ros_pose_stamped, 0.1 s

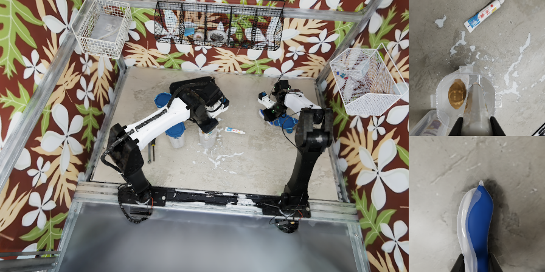R 442 -254 19, 18 11 -98, 58 -82 1, 23. L 270 43 187, 21 -26 -94, -75 -66 2, 24. Camera -178 43 944, 47 2 -88, 7 -100 2
right_pose: {position: {x: 0.4415, y: -0.2544, z: 0.0187}, orientation: {x: -0.947, y: -0.302, z: -0.103, w: 0.027}}
right_gripper: {position: 0.0229}
left_pose: {position: {x: 0.2698, y: 0.0431, z: 0.1868}, orientation: {x: 0.898, y: -0.405, z: 0.151, w: 0.079}}
left_gripper: {position: 0.0239}

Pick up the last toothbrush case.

right_pose: {position: {x: 0.4370, y: -0.2529, z: 0.0339}, orientation: {x: -0.948, y: -0.302, z: -0.097, w: 0.033}}
right_gripper: {position: 0.0173}
left_pose: {position: {x: 0.2758, y: 0.0391, z: 0.1716}, orientation: {x: 0.891, y: -0.404, z: 0.177, w: 0.112}}
left_gripper: {position: 0.0194}
